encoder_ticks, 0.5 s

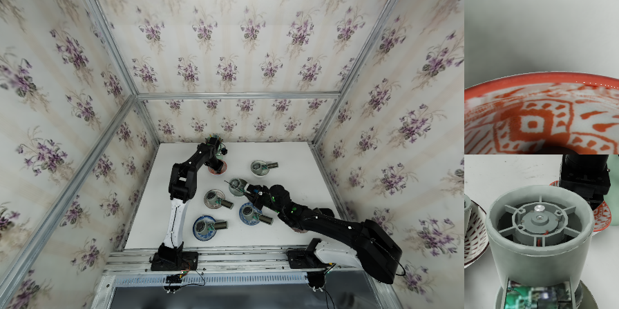R joints 42 71 30 19 -5 -23, 262 -30 171, 61 70 -37, 79 -51 34, 36. L joints -17 138 117 -55 6 21, 493 137 38, 19 -16 -97, -63 -78 0, 39. Camera -122 58 896, 65 -2 -76, -2 -100 1
2531,2859,2385,2266,1993,1788,36,1852,3622,3375,1420,2112,2292,39

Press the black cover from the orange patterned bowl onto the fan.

2531,2859,2385,2266,1993,1788,0,1848,3633,3365,1431,2111,2282,38
